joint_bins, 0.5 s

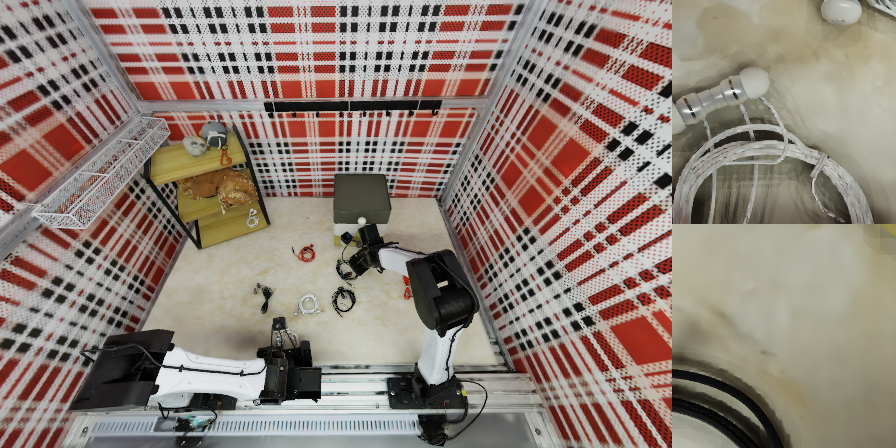R joints 19 110 63 -15 -12 -21, 400 -135 14, 36 33 -87, 67 -74 -1, 6. L joints -88 93 43 -43 -38 -97, 110 79 29, 60 7 -79, 13 -99 1, 86. Camera -51 -69 794, 64 0 -77, -1 -100 -1

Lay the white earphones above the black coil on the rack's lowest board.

128 128 128 129 128 128 0 129 131 126 134 128 129 255
